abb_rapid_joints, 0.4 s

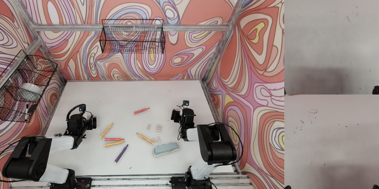R joints 2 95 27 39 5 5, 403 -309 62, 88 -7 -47, -10 -99 -4, 87. L joints -6 85 21 32 -8 0, 363 288 58, 84 5 -53, 2 -100 -7, 92. Camera -120 -54 878, 63 -1 -77, -1 -100 0
T_ROB_R: MoveAbsJ [1.5,94.9,27.3,39.2,5.1,5.4], vmax, fine, tool0;
T_ROB_R: g_MoveTo 87.4;
T_ROB_L: MoveAbsJ [-6.2,84.9,21.2,31.5,-8.3,0.1], vmax, fine, tool0;
T_ROB_L: g_MoveTo 91.6;

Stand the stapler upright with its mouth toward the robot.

T_ROB_R: MoveAbsJ [4.4,90.1,54.2,-22.0,1.4,30.3], vmax, fine, tool0;
T_ROB_R: g_MoveTo 63.0;
T_ROB_L: MoveAbsJ [-30.0,72.6,37.5,-13.0,-19.9,-3.5], vmax, fine, tool0;
